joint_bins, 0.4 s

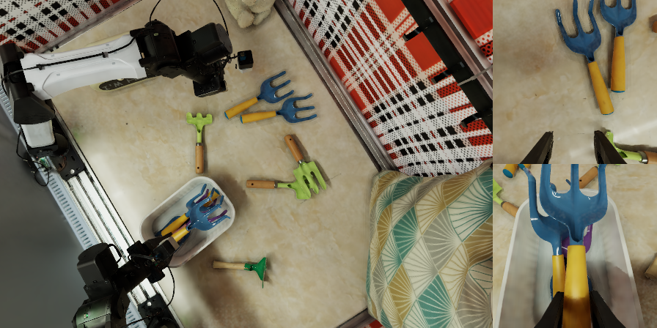R joints 78 69 37 -38 43 65, 165 -96 101, 72 10 -69, 9 -99 -6, 23. L joints -13 120 108 -55 4 8, 485 182 125, 36 -15 -92, -37 -93 0, 37. Camera 401 -72 892, 3 5 -100, 85 -52 0

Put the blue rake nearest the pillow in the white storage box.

127 130 124 134 128 127 0 128 128 128 128 128 128 111
